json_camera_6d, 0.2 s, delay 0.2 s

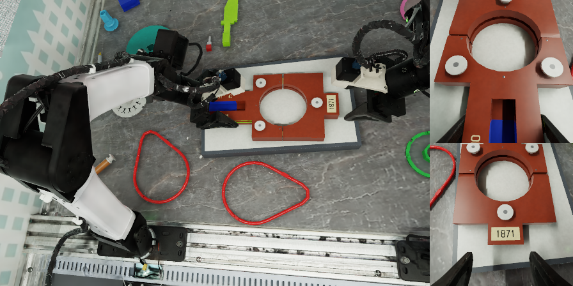R 272 -85 648, -49 22 85, 9 -95 30, 65. L 40 -80 734, 85 22 49, -6 94 -32, 72. Camera 712, -20 -31 -93
{"right": {"position": [0.272, -0.085, 0.648], "rotation": [-0.870, -0.219, -0.442, 0.088, -0.951, 0.298], "gripper": 0.065}, "left": {"position": [0.040, -0.080, 0.734], "rotation": [0.531, -0.243, -0.812, -0.063, 0.944, -0.324], "gripper": 0.072}}

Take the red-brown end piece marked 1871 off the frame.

{"right": {"position": [0.261, -0.086, 0.668], "rotation": [-0.872, -0.222, -0.436, 0.092, -0.950, 0.299], "gripper": 0.066}, "left": {"position": [0.040, -0.080, 0.734], "rotation": [0.530, -0.242, -0.812, -0.064, 0.944, -0.323], "gripper": 0.031}}
